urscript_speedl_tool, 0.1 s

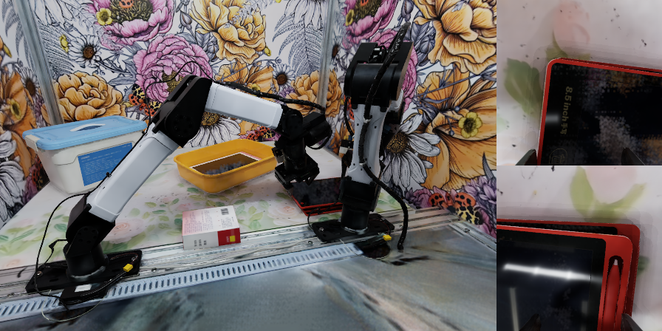R 320 364 746, -29 94 20, 94 23 27, 59. L 148 363 704, 21 90 38, 88 -35 33, 60. Camera 411, 0 39 92, 100 0 0

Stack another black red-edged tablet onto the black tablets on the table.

speedl(in_tool([0.004, -0.001, -0.004, 0.00, 0.00, 0.00]), a=5) # right
rq_move(93) # right
speedl(in_tool([0.005, -0.010, 0.005, 0.01, 0.03, -0.01]), a=5) # left
rq_move(90) # left
